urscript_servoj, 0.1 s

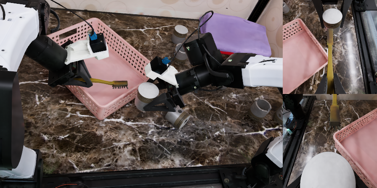R joints 42 81 47 -13 -38 -34, 194 9 137, -2 81 -58, 100 2 -1, 55. L joints -5 72 62 -75 44 82, 199 169 194, 1 -70 -71, -100 -1 0, 10. Camera -251 195 703, 61 -23 -76, -13 -97 19
servoj([0.7358, 1.4158, 0.8138, -0.2337, -0.6550, -0.5895]) # right
rq_move(97) # right
servoj([-0.0795, 1.2534, 1.0849, -1.3011, 0.7750, 1.4337]) # left
rq_move(227) # left

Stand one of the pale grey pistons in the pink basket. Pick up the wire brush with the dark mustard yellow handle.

rq_move(214) # right
servoj([-0.0764, 1.2439, 1.0827, -1.3194, 0.8008, 1.4359]) # left
rq_move(255) # left
